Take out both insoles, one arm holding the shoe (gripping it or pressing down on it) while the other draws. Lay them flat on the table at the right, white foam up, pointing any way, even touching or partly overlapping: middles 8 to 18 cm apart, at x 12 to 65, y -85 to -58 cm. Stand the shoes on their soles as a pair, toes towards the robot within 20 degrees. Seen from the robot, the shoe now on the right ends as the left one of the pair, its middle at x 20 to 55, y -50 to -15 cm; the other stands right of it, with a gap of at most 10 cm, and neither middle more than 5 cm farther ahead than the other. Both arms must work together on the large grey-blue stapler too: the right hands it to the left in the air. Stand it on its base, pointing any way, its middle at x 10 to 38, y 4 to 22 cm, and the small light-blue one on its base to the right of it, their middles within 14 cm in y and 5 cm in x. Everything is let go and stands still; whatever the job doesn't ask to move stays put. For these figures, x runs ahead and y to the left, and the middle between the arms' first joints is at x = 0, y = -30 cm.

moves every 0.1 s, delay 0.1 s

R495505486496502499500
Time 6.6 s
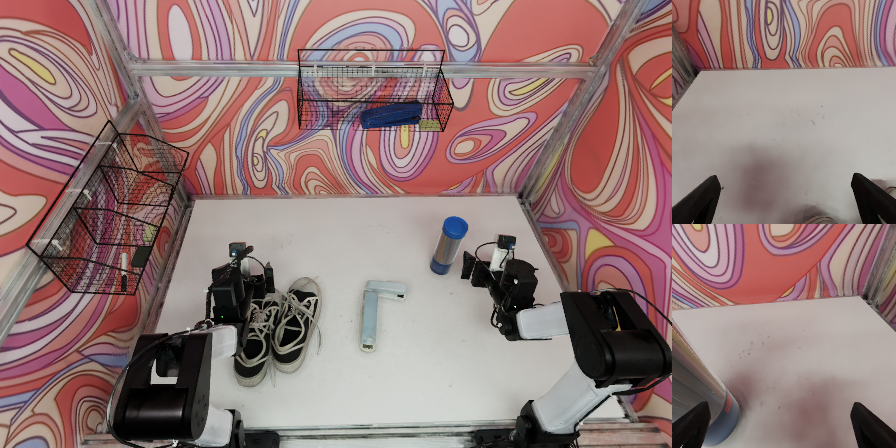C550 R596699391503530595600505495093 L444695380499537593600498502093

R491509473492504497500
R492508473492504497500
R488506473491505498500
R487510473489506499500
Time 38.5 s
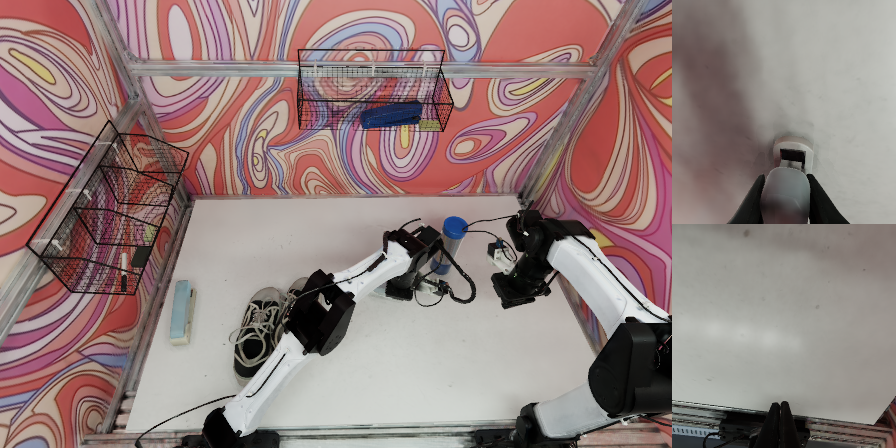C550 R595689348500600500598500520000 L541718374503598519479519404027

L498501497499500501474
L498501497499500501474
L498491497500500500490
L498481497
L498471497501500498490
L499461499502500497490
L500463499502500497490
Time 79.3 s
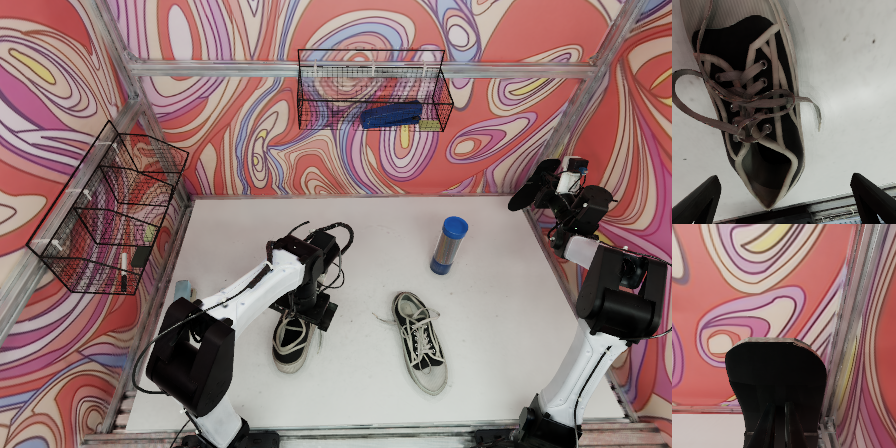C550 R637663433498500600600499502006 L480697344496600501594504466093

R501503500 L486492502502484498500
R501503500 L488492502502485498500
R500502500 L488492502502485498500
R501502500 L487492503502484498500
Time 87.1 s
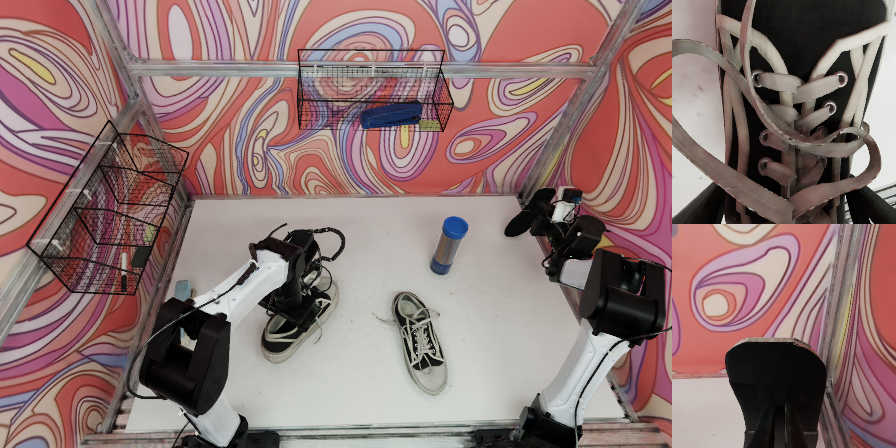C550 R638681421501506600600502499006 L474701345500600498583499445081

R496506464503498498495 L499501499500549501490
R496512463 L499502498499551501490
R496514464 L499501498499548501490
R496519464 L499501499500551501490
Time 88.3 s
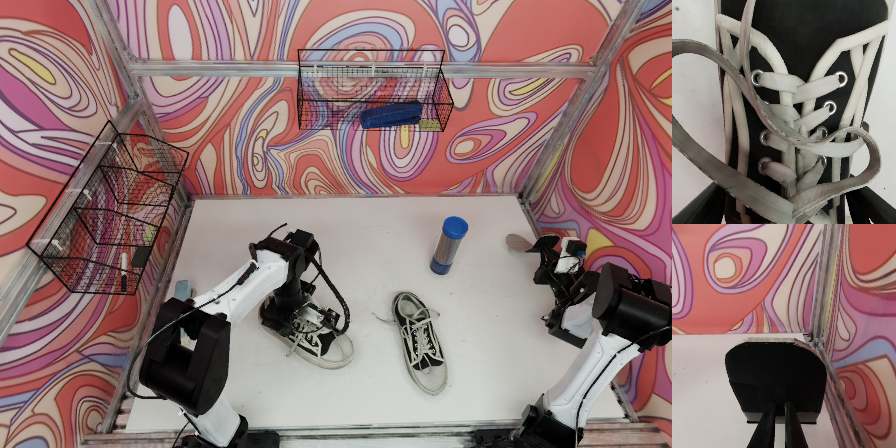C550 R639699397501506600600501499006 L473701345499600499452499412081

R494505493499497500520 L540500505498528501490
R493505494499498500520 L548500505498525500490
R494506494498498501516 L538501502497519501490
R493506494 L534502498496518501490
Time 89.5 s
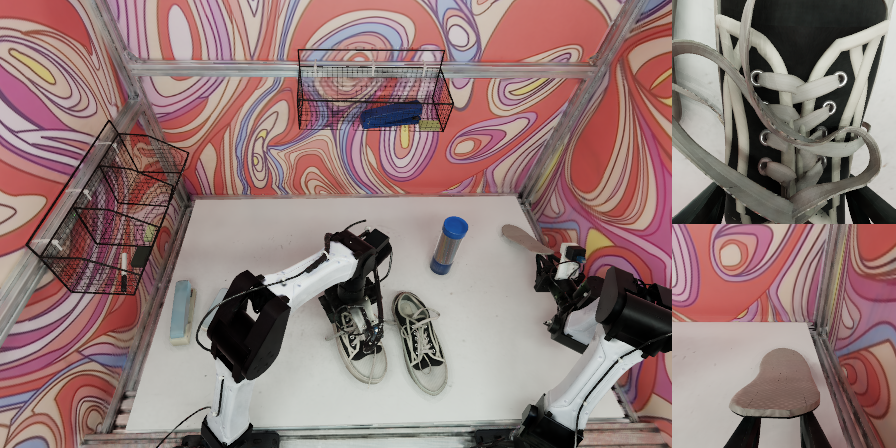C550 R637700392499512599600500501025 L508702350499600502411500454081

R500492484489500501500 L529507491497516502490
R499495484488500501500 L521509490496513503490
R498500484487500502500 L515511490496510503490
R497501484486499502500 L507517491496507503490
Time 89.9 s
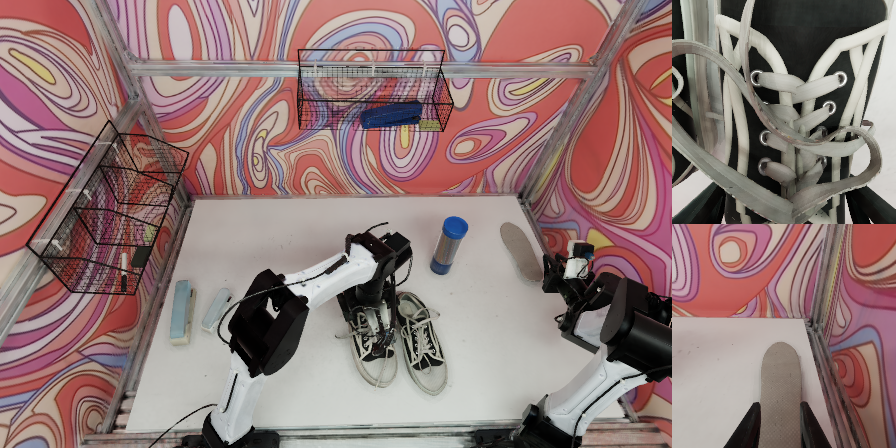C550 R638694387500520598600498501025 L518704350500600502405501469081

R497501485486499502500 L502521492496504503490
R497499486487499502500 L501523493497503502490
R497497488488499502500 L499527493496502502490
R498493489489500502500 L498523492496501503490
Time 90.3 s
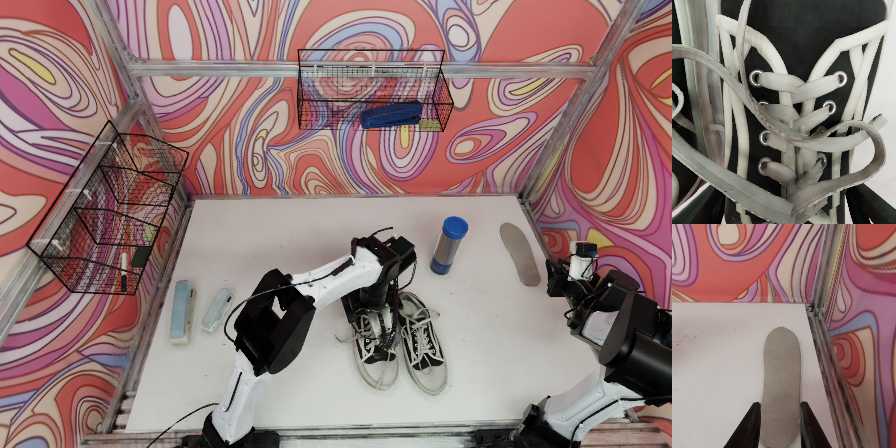C550 R638694383499530595600499501025 L519707350500600502404501472081

R499490490489500501500 L499517493496501503490
R500488489489500501500 L499511493497501502490
R501488489488500501500 L498509492497501502490
R501491488488501501500 L498509492496501502514
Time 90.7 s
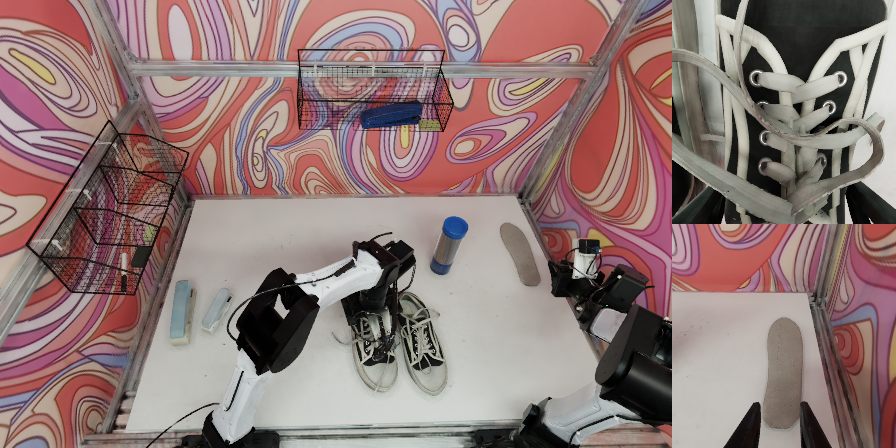C550 R637691380498538592600500502025 L519710350500600502404500472081

R500492487488501501500 L497508491496501503513
R485494494488500502500 L498493492496501503512
R471493502487499503500 L498479492497501502500
R472493505490499502500 L498477495497500502500
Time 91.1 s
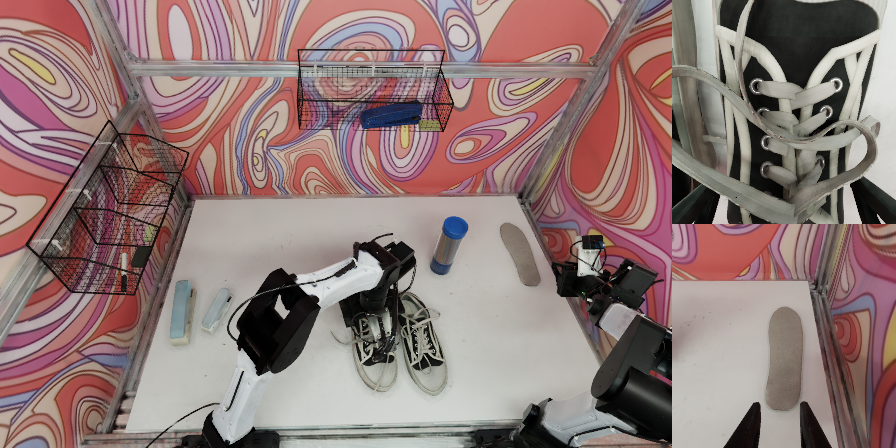C550 R636689378497547588600501503025 L519709349499600501404499473092

R467492505490498502500 L498476495499499500500
R468492502489500503500 L497476493499497500500
R465489502488501503500 L497474492500497499500
R460487502488500502475 L500474491504494495500
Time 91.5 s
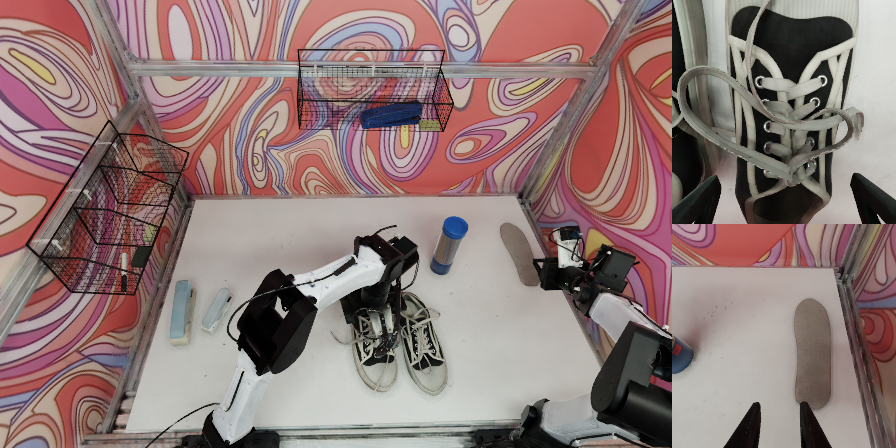C550 R622689381490557581599503510025 L519704348497600500404497473092

R460488498487501502475 L501476490507491492500
R463491495487502501491 L501480489508490492500
R463491492486502501500 L504486491509488491500
R463491491486502501500 L506491495511487490500
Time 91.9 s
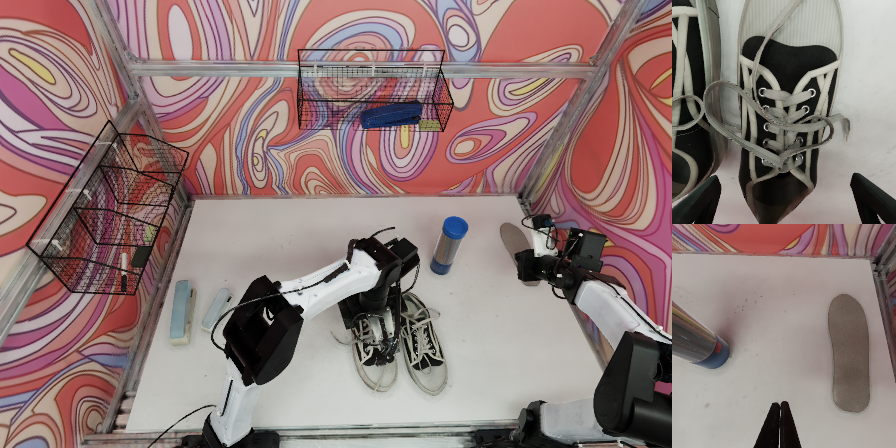C550 R608687382486566574599505514000 L519699343503600505405504468092

R464491490487502500500 L505493496511486490500
R463492488486503500500 L506491497513486488460
R463494487485503499500 L508488499514485487460
R464494487485503499500 L508488499514485487460
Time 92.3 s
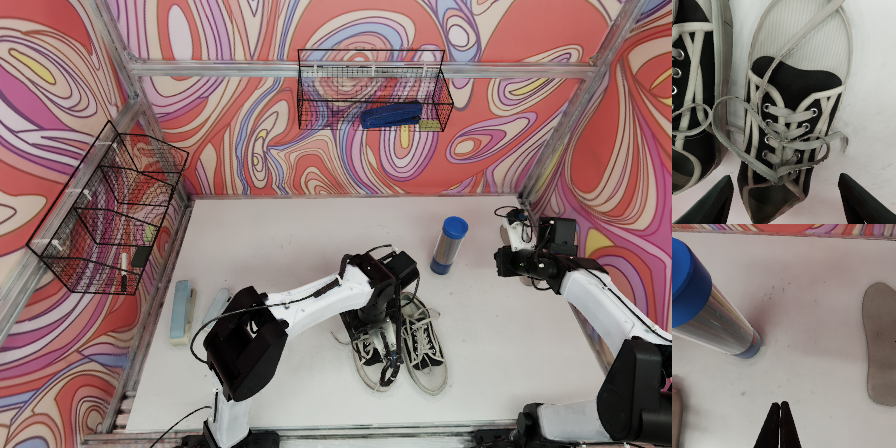C550 R594685380484574565598507517000 L519700338508599513409513460054

R464498488484503499500 L510488500515484486460
R464503487482503498500 L510489500515483486460
R463505486481503498500 L509489499515483486475
R463504485481503497500 L509490501514484486493
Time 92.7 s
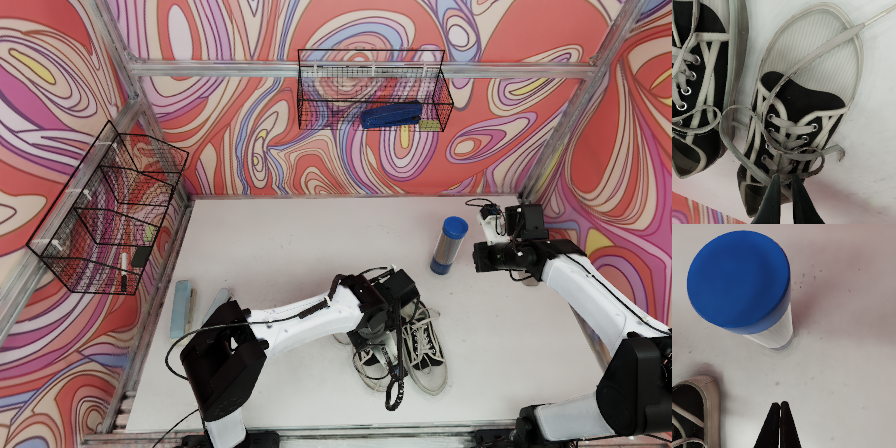C550 R579684379482583554598508519000 L520700334514596525415525453000

R464504485482504497500 L508492503513484486500
R464505485482504496500 L508495504512485486500
R477504486486504496500 L508494507510488488500
R477505486487504496500 L508499508509490490500
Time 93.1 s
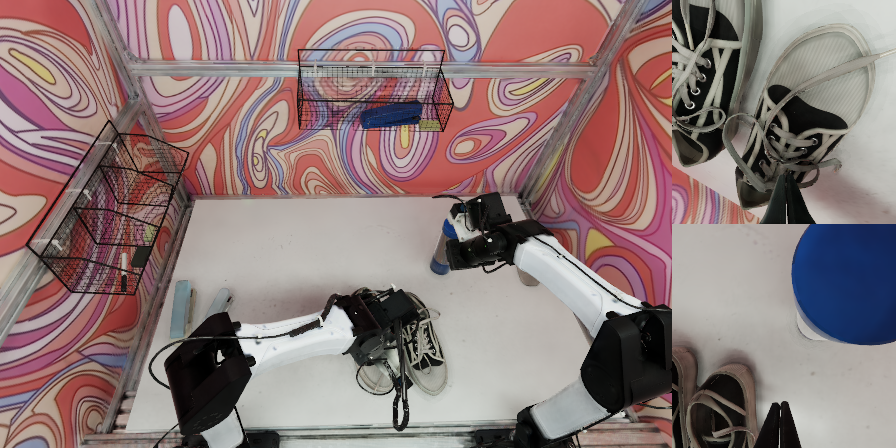C550 R565685377482590541597510520000 L520701331518592534422534448000

R475505485486504495500 L508505510508492491500
R466505487486503495500 L506512508507493492500
R475504487488503496500 L506507507505494492500
R478506484488503495500 L507506508505495493500
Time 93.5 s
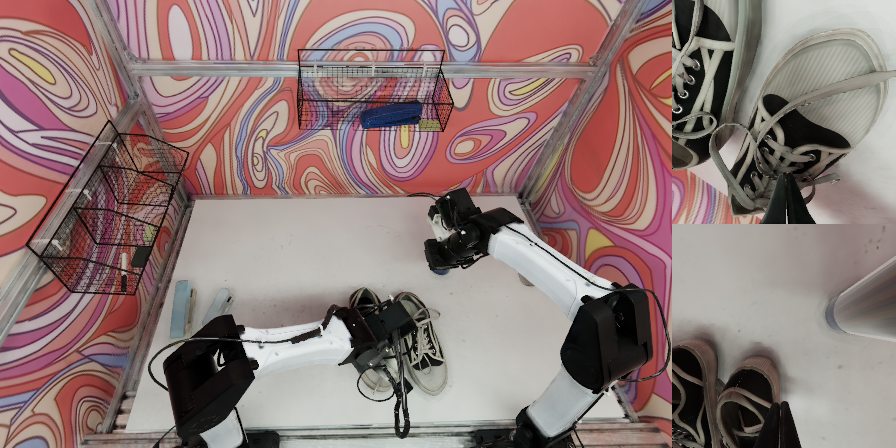C550 R556687375484593532597510520000 L520706331519591537425538446000

R477505483488504494500 L508508508504496494500
R469505485487503494500 L505514507503496495500
R463509479486501493500 L501519503501497498500
R466511476485502492500 L497520500499497500500
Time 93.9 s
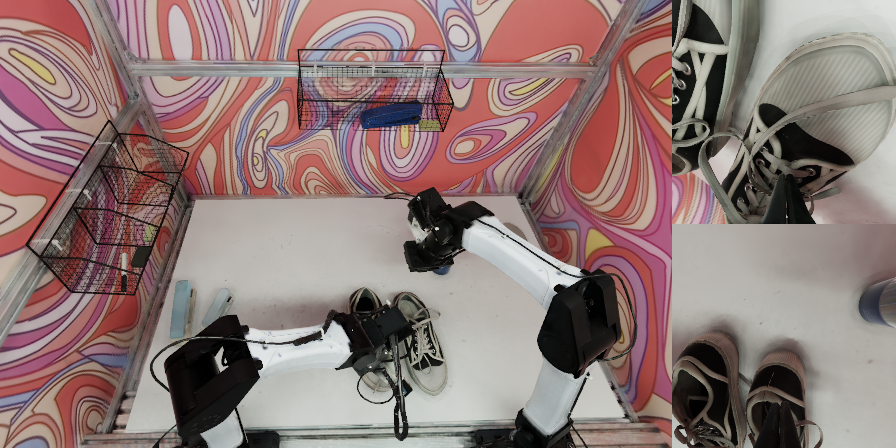C550 R543689373486597521598509520000 L520710331520590538426540446000

R470511475485503492500 L495519499498497502500
R472511473486503491500 L492520496497497504500
R474510472487503491500 L487525494496497506500
R478510471487502491500 L484528492494497507500
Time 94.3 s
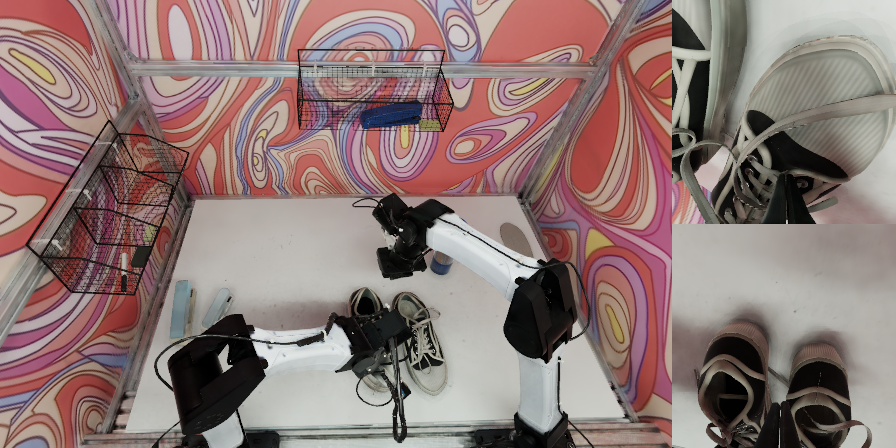C550 R531693368490599511598507520000 L521711331520590538426540446000

R484507475489502492500 L482530490493498508500
R490506477490503493500 L482530490493498508500
R495504479492503493500 L483529490493498508500
R496503480493502493500 L483529490493498508500
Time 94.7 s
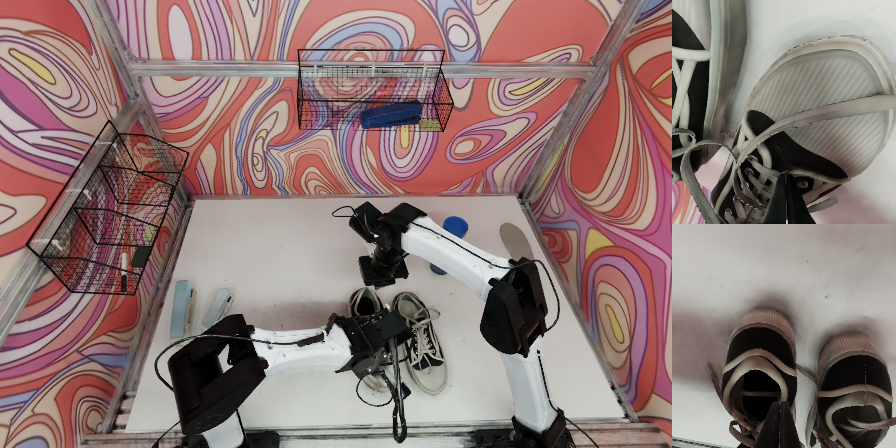C550 R523696364494600504598505520000 L521711331520590539426540446000

R496503482493502493500 L483529490493498508500
R497502484494501494500 L483529489493498508500
R499502485494501494500 L483529489493498508500
R501502484494501494500 L483529490493498508500
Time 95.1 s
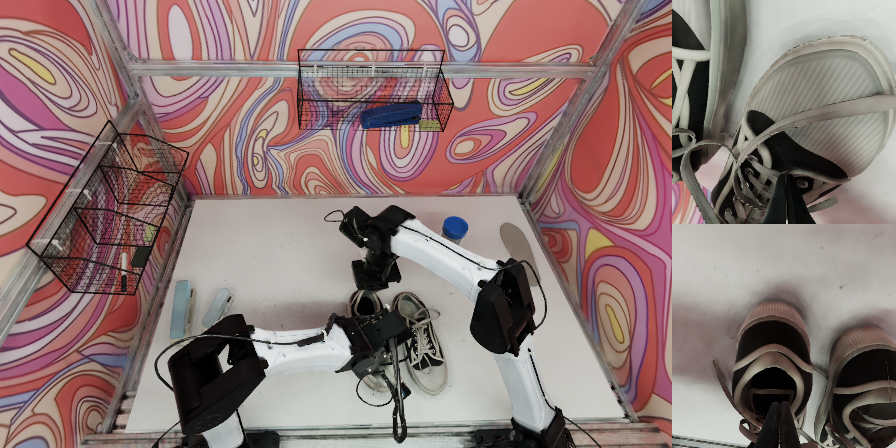C550 R520697361497600502598503519000 L521711331520590539426540446000

R500501485495501494500 L482530490493498508500
R500502485495501494500 L482530490493498508500
R502501487495501494500 L483530490493498508500
R504500488496501495500 L483529489493498508500
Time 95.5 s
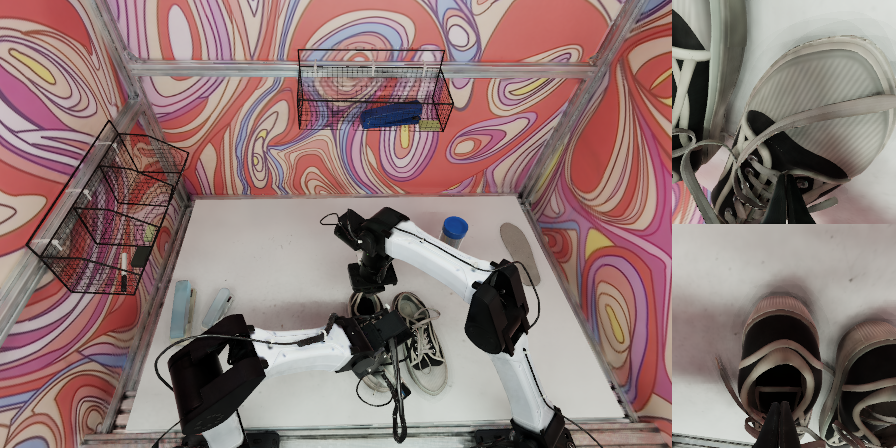C550 R518698360498600500598502519000 L521711331520590539426540446000

R506499490496501495500 L483529489493498508500
R507498490496501495500 L483529490493498508500
R507499490497501495500 L482529490493498508500
R506499491497501495500 L482529490493498508500
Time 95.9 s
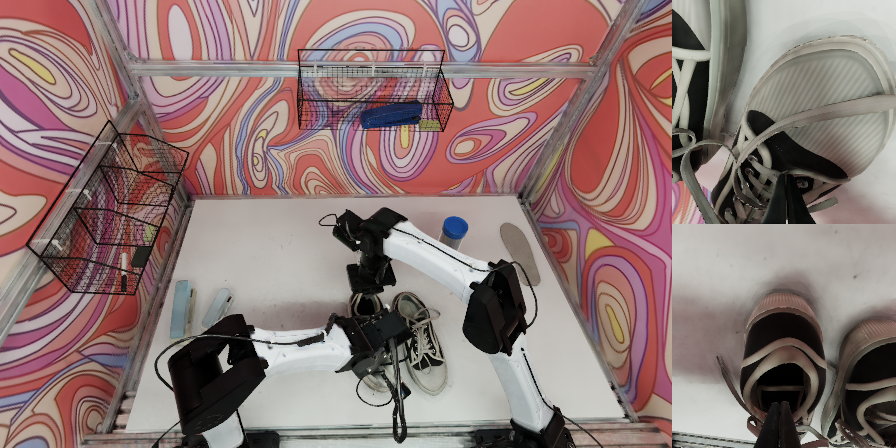C550 R518698359498600498598502519000 L521711331520590539426540446000

R505499491497501496500 L483529489493498508500
R504499494498500497500 L483529489493498508500
R504500497 L483529490493498508500
R503500499 L482529490493498508500
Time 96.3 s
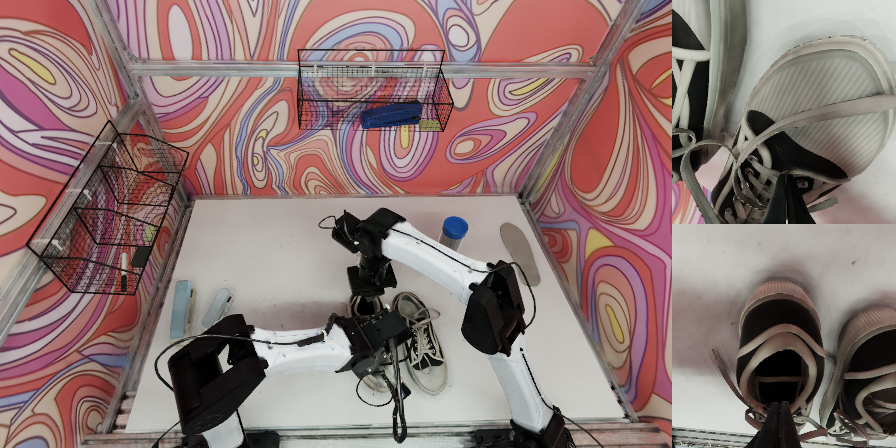C550 R519698357501600496598500518000 L521711331520590539426540446000

L483529490493498508500
L483529489493498508500
L483529489493498508500
R497503509 L482530490493498508500
R494506516 L482529490493498508500
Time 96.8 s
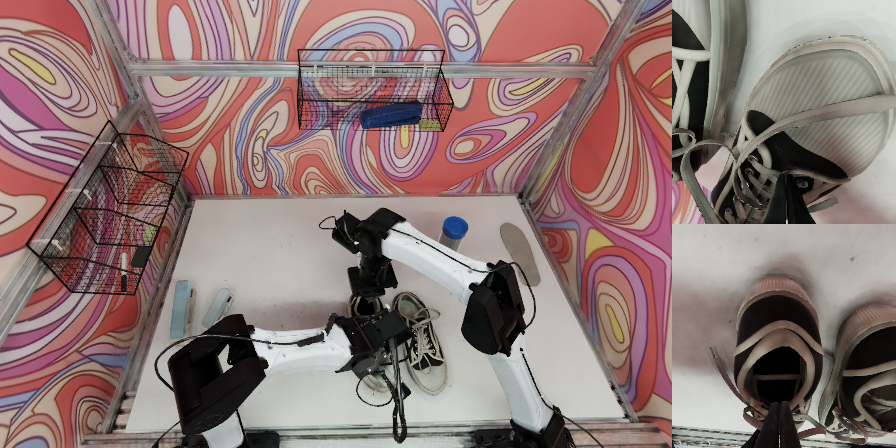C550 R519698357502600495598499518000 L521711331520590539426540446000

R494506515 L482529490493498508500
R499505509 L483529489493498508500
R504512503 L483529489493498508500
R504520503 L483529490493498508500
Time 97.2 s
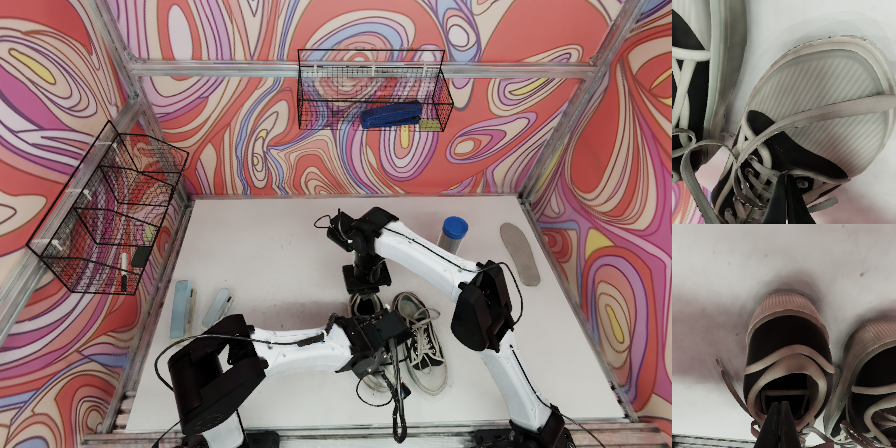C550 R516700359502600495598499518000 L521711331520590539426540446000

R503529503 L482529490493498508500
R501529505 L482529490493498508500
R497525503504500503500 L483529489493498508500
R496523500504500504500 L483529489493498508500
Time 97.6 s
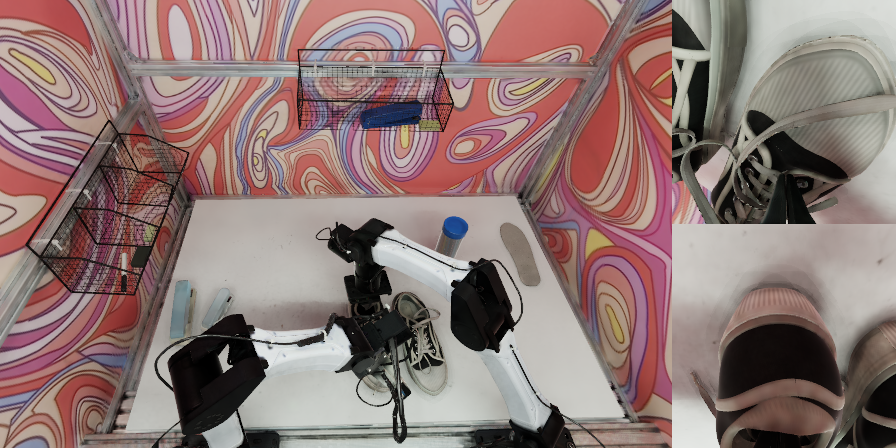C550 R518712357506600492598496518000 L521711331520590539426540446000

R496521501504500504500 L483529489493498508500
R491516507506500506500 L482529490493498508500
R492513508505500505500 L482529490493498508500
R494512509504500504500 L482529490493498508500
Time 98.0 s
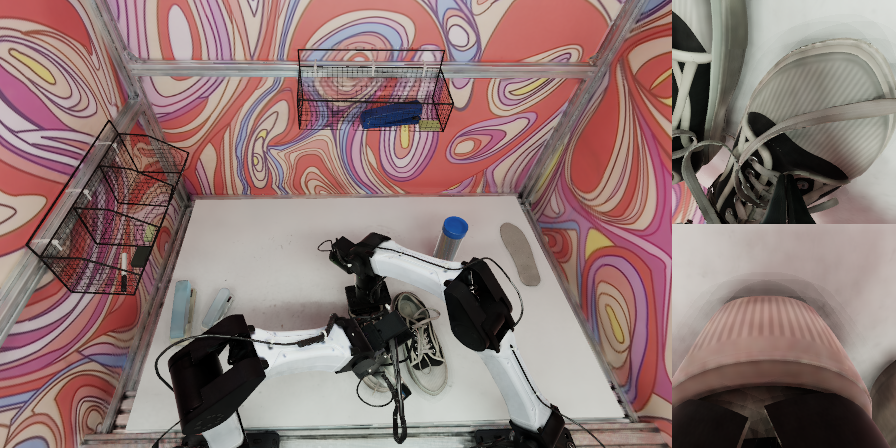C550 R519719356505600492598496518000 L521711331520590539426540446000

R495510507503500503536 L482529489493498508500
R496510507503500503536 L482529489493498508500
R496510505502500503524 L482529489493498508500
R495510502 L482529489493498508500
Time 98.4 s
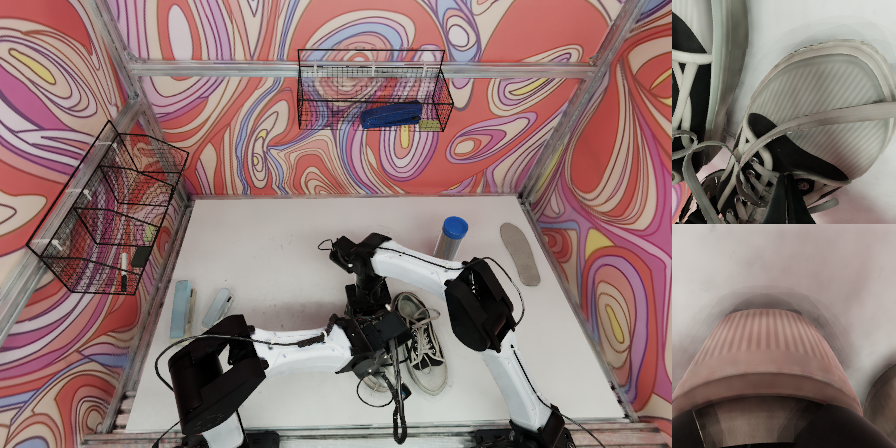C550 R519719358505600495598496518035 L521711331521590539426540446000

R495510502 L482529489493498509500
R495510502 L482529489493498509500
R495514505 L482529490493498509500
R494517509 L482529491493498508500
R494517509 L482529491493498508500
R493517508 L483529490493498508500
R493517507501500503465 L482529489493498508500
R492517507501500503465 L482529489493498509500
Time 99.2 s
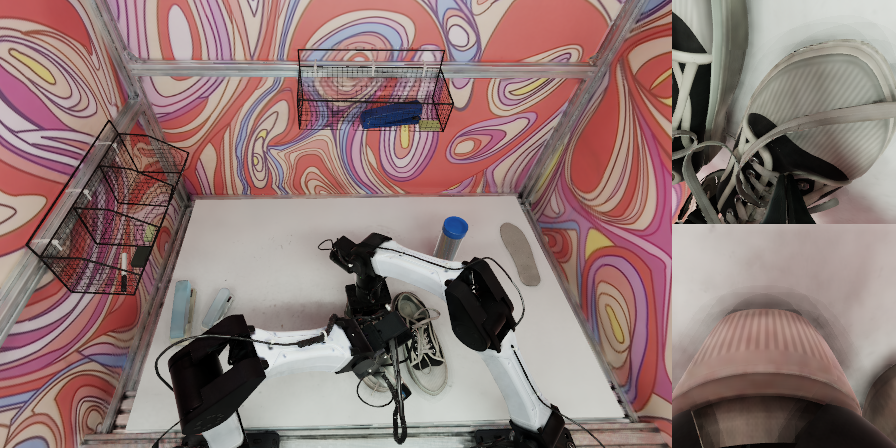C550 R518719358504600495598497518025 L521711331521590539426540446000

R497516507501500501486 L482529489493498509500
R501516506 L482529489493498508500
R501516506 L482529490493498508500
R501516506 L482529490493498508500
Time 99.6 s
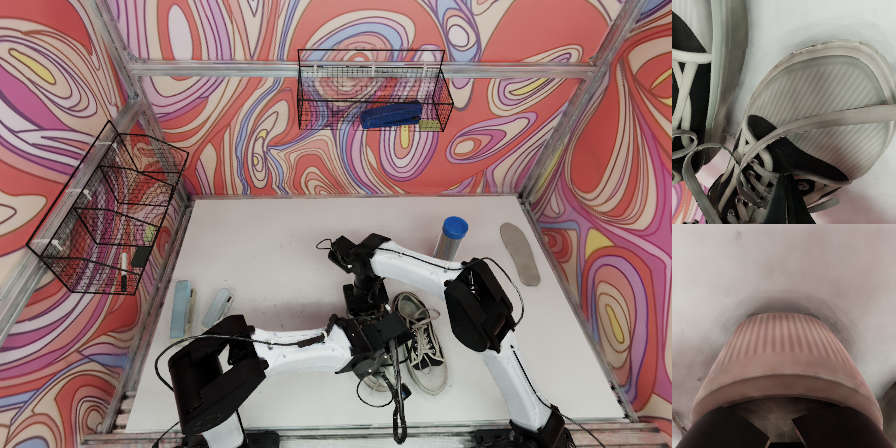C550 R517720358502600495598499518000 L521711331521590539426540447000

R501516506 L482529490493498508500
R501516506 L482529489492498509500
R501507505 L482529489492498509500
R501499504501500500500 L482529489493498508500
R501488504503500500500 L483528490493498508500
R500478504504500501500 L483529489493498508500
R500468504506500501500 L483529489493498508500
R499458505509500503500 L483529490493498508500
R498450507512500504500 L482529490493498508500
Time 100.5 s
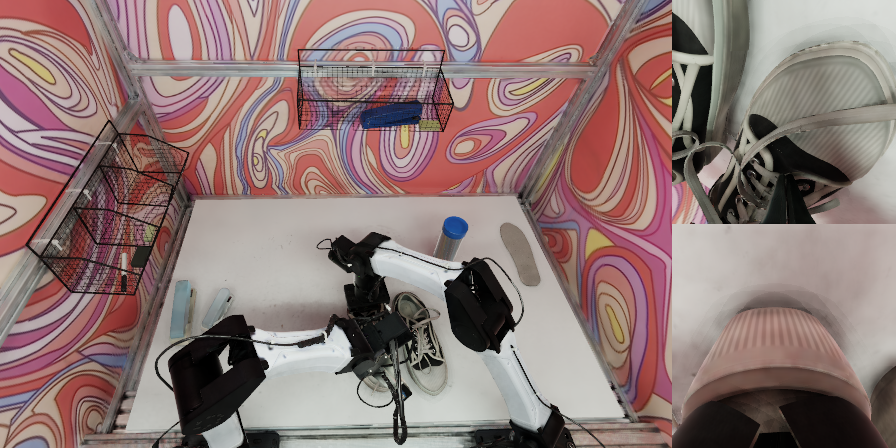C550 R518718358505600495598496518000 L521711331521590539426541447000

R496443508513500505500 L482529490493498508500
R495441511512500505500 L482529490492498508500
R496445512509500504500 L482529490492498509500
R500451510506500502500 L482529490492498509500
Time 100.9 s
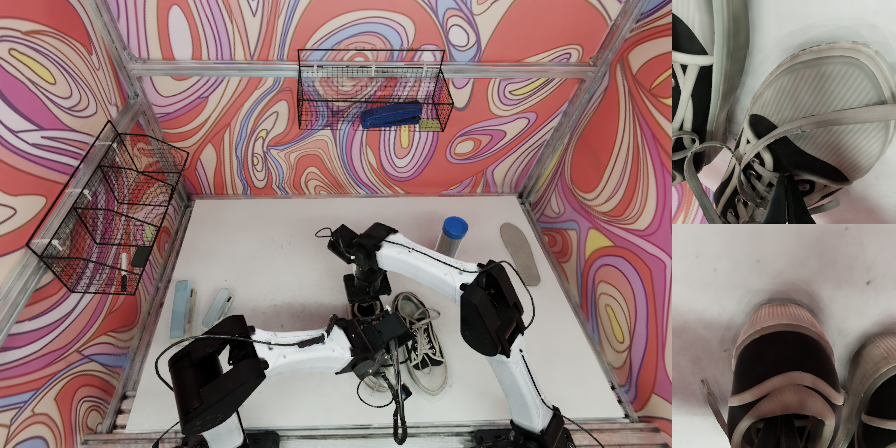C550 R516706360501600504598498519000 L521711331521589539426541447000

R503456507504500501500 L482529490493498508500
R506471503 L482529490493498508500
R507486501 L482529490493498508500
R507497499 L482529490492498508500
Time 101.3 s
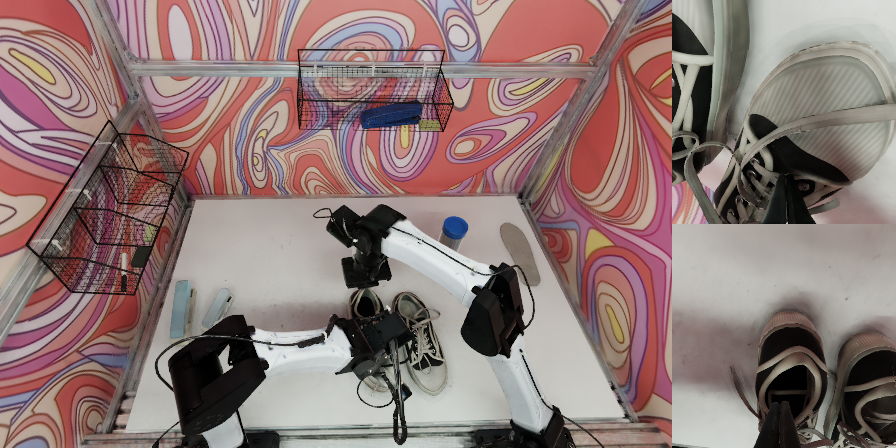C550 R515693362498600509598500519000 L521711331521589539426541447000

R505498501 L481529490492498509500
R503498503 L481529490492498509500
R502498504 L482529490493498508500
R501498503 L482529490493498508500
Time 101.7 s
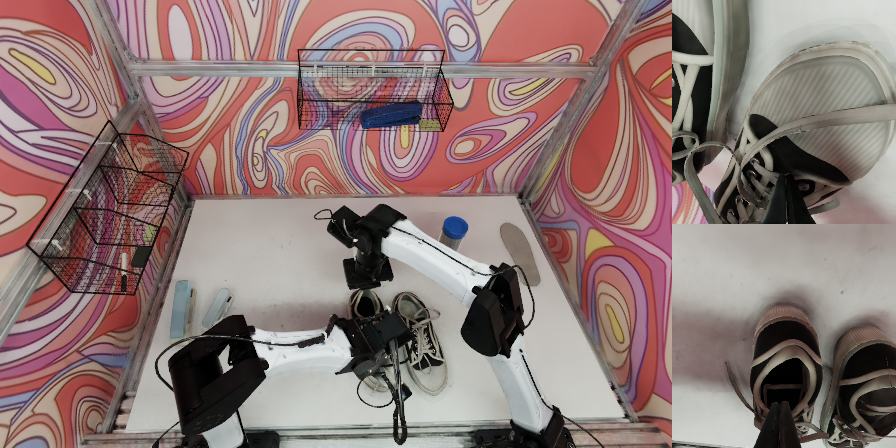C550 R516693361500600508598499519000 L521711331521589539426541447000

R501498503 L482529490493498508500
R500498503 L482529490492498509500
R500498502 L481529490492498509500
R499498502 L482529490492498508500
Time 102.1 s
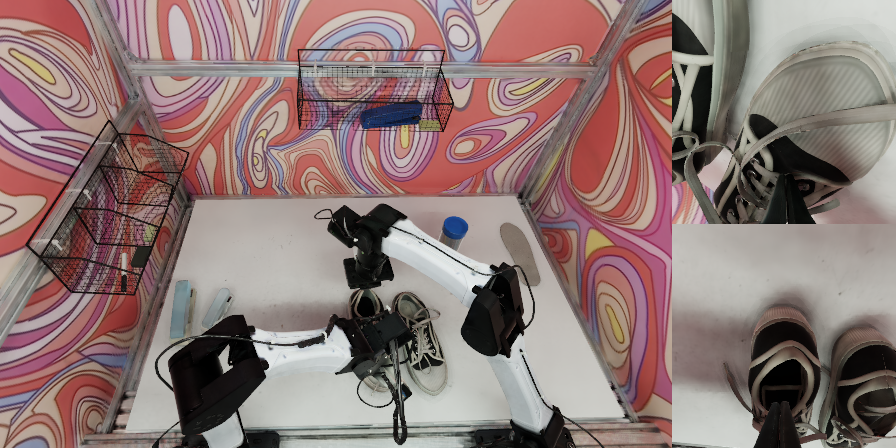C550 R516693362500600508598498519000 L521711331521589539426541447000

L482529490493498508500
L482529490493498508500
L482529490492498508500
L482529490492498509500
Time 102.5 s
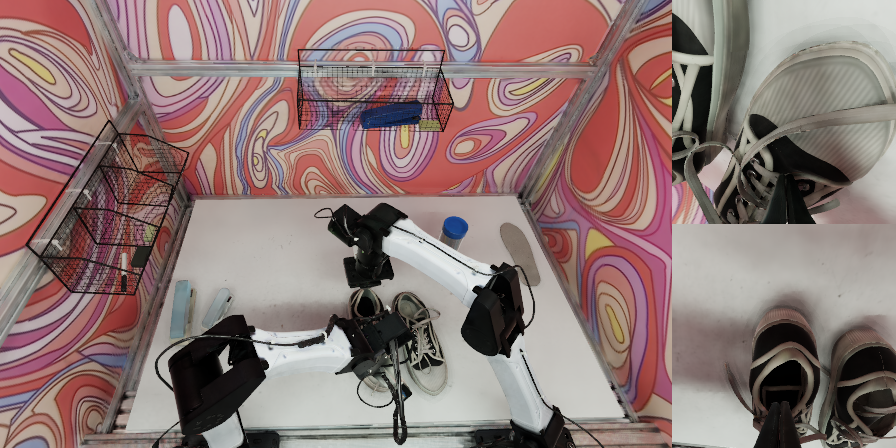C550 R516693362500600509598499519000 L521711331521589539426541447000

L482529490492498509500
R501507498496500500500 L482529490493498508500
R502514497492500499500 L482529490493498508500
R503521494489500498500 L482529490493498508500
R502527491485500498500 L482529490492498509500
R502533489488500498500 L481529490492498509500
R500535490491500499500 L482529490492498508500
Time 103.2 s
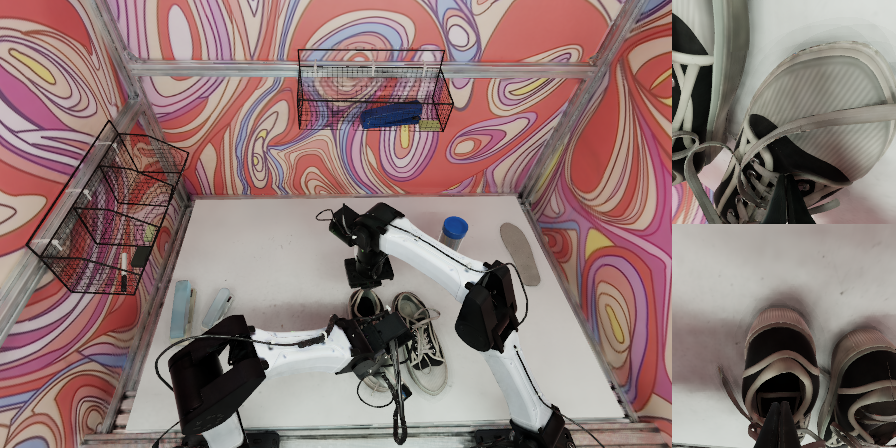C550 R517699363502600501598498518000 L521711331521589539426541447000

R500536491494500500500 L482529490493498508500
R497536493497500501500 L482529490493498508500
R495534491498500503500 L482529490492498508500
R494531488499500503500 L482529490492498509500
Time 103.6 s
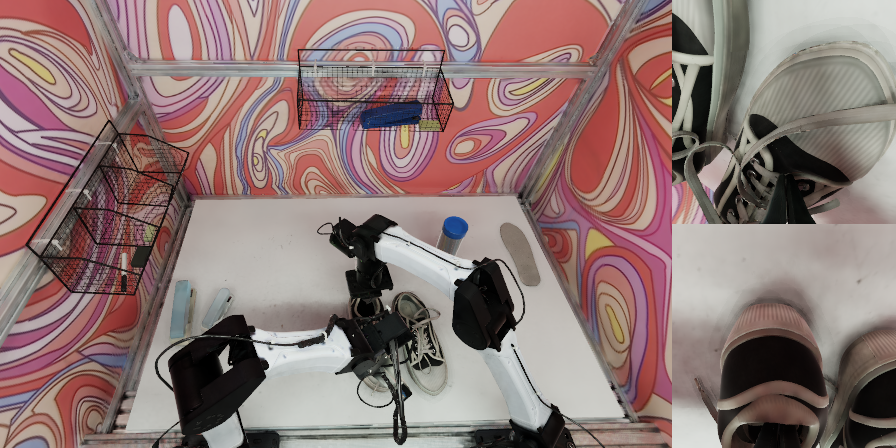C550 R519709360505600496598496518000 L521711331521589539426541447000

R493527492500500504500 L482529490492498509500
R489520498502500505500 L482529490493498508500
R488511501503500506500 L482528490493498508500
R491513503503501505500 L482528490493498508500
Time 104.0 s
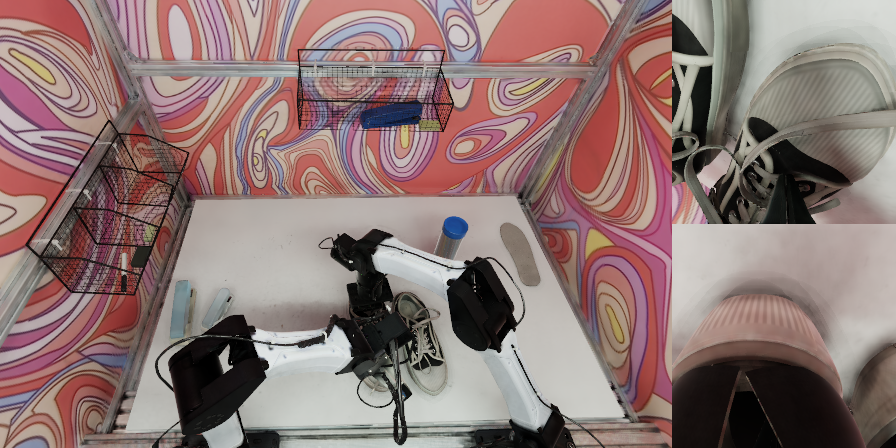C550 R519717357506600493598496520000 L521711331521589539426541447000

R494515504502501504500 L482529490492498508500
R495514505501501503500 L482529490492497508500
R496510503 L482529490492498508500
R498509502500501502538 L482529490492498508500
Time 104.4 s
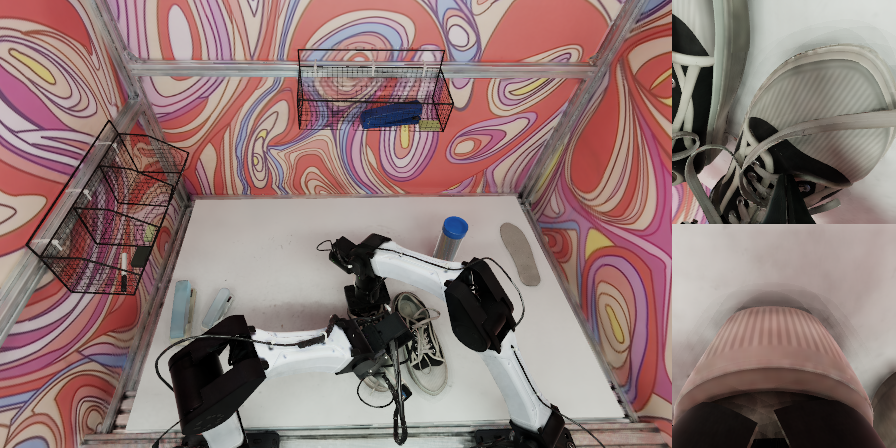C550 R518719358504600495598497520000 L521711331521589540426541447000

R497509502500501502538 L482528490492498508500
R496510501500501502525 L482529490492497508500
R497510499 L481528490493497509500
R498510498 L481528491493497509500
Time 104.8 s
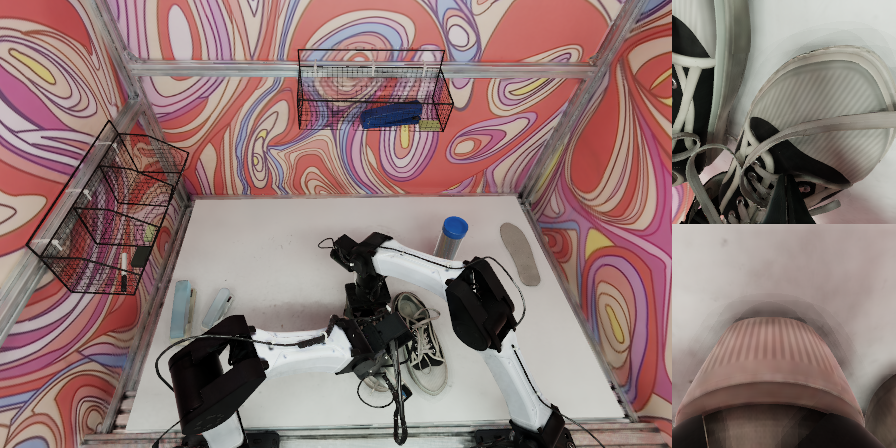C550 R518719359503600496598498519037 L521711331521589539426541447000

R499509498 L481528491493497509500
R499508498 L481528491493497509500
R500510499 L481528491493497509500
R499513501 L481528491493498509500
R499515502 L481528491493498509500
R499517504 L481528491493498509500
R498518504 L481528491493497509500
R498518503 L481528491493497509500
R498517503 L481528491493498508500
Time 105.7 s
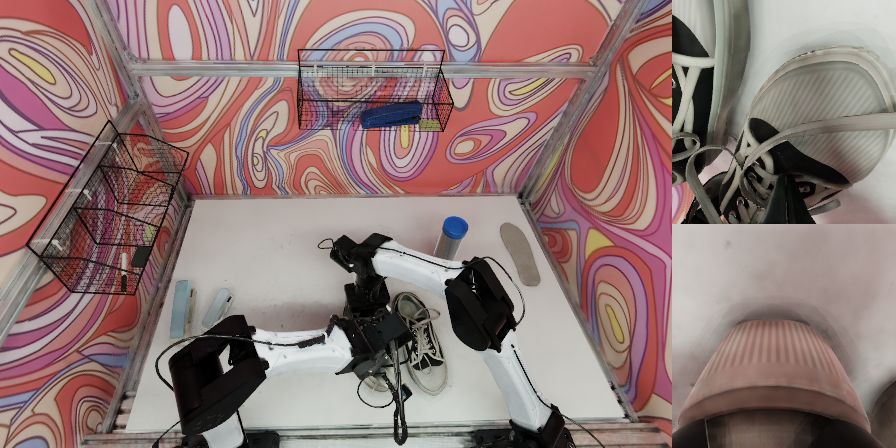C550 R518720359502600496598499519038 L521711331521589539426541447000

R498517503 L481528491493498508500
R498517503 L481528490493498509500
R498517503 L481528490493498509500
R498517503 L481528490493498509500
R498517503 L481528490493498509500
R498517503 L481528490493498509500
R498517503 L481528490493498509500
R498517503 L481528490493498508500
R498520502 L481528490493498508500
R498523502 L481528490493498509500
R498526502 L481528490492498509500
R498527502 L481528490493498509500
R498527502 L481528490493498509500
R498527502 L481528490492498508500
R498527502499500500462 L481528490492498508500
R498527502499500500462 L481528490493498509500
R501527502499500498483 L481528491493498509500
